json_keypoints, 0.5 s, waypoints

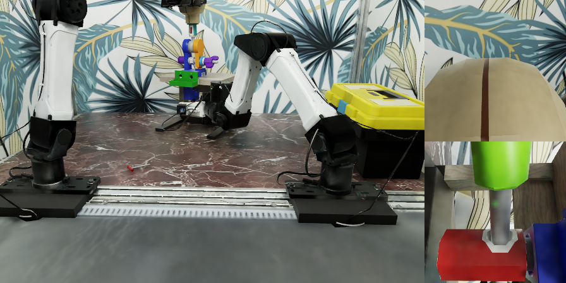R 515 -1 94, 95 32 -1, 1 -2 100, 17. L 491 39 424, 89 -41 -18, -41 -91 1, 90. Camera -658 -73 354, 95 4 -32, 4 -100 0
{"right": {"points": [401.3, -39.8, 95.0, 514.7, -1.1, 75.8, 515.2, -1.6, 112.3]}, "left": {"points": [383.9, 87.6, 446.0, 468.5, -11.3, 424.2, 514.0, 88.6, 423.6]}}

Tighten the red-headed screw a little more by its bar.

{"right": {"points": [412.4, -52.1, 95.3, 517.6, 5.4, 84.0, 517.9, 5.3, 104.0]}, "left": {"points": [384.0, 87.6, 446.2, 468.5, -11.5, 424.3, 514.1, 88.5, 423.7]}}
